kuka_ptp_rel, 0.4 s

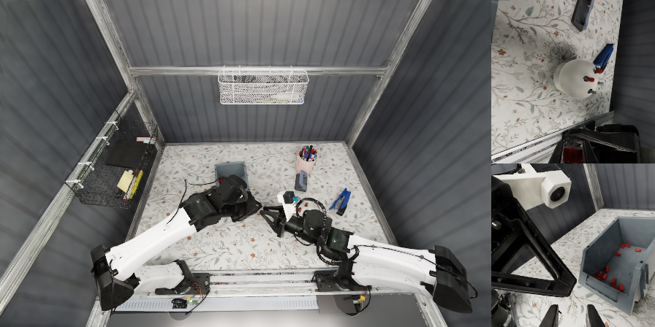R joints 60 54 27 19 4 21, 181 -7 234, 54 83 -15, 75 -56 -36, 22. L joints -53 67 66 -41 6 -70, 192 22 250, 35 -65 -67, 10 -69 72, 18. Camera -139 62 887, 64 0 -77, -2 -100 -1

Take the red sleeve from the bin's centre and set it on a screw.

R: PTP_REL {A1 -0.13, A2 -0.07, A3 0.18, A4 -0.16, A5 -0.30, A6 -0.01}
R: GRIP(23.0)
L: PTP_REL {A1 -0.11, A2 -0.02, A3 0.03, A4 0.03, A5 -0.09, A6 0.03}
L: GRIP(13.6)
